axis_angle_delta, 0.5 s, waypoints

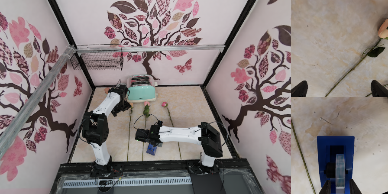R 159 -10 94, 34 -14 -93, -38 -92 0, 28. L 359 234 129, 11 9 -99, 58 -81 0, 88. Camera -128 70 884, 64 -2 -77, -3 -100 0

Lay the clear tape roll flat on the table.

right position: 0.2 0.0 0.8; rotation: -0.86 0.37 -0.36 1.2; gripper: 0.0
left position: -0.1 -0.1 -0.1; rotation: -0.18 -0.09 -0.98 0.3; gripper: 8.7
